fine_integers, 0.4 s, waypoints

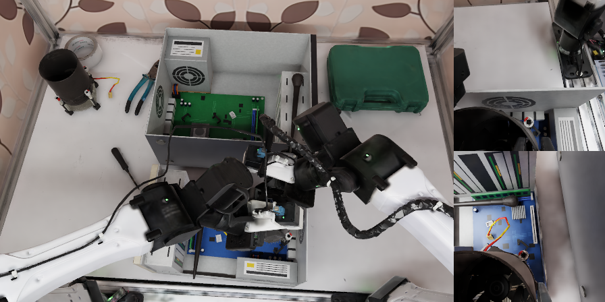R 225 -67 191, 10 56 -82, 98 -19 -1, 9. L 135 -74 196, -8 -77 -63, -99 12 -1, 11. Camera -3 1 857, 41 2 -91, 0 -100 -2
22480,-6748,19065,-20608,-17034,-6379,930,13486,-7390,19553,15725,-17861,7591,1072

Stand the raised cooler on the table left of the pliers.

22510,-6767,18971,-20540,-16960,-6315,2440,13643,-7580,19836,15671,-17831,7796,0
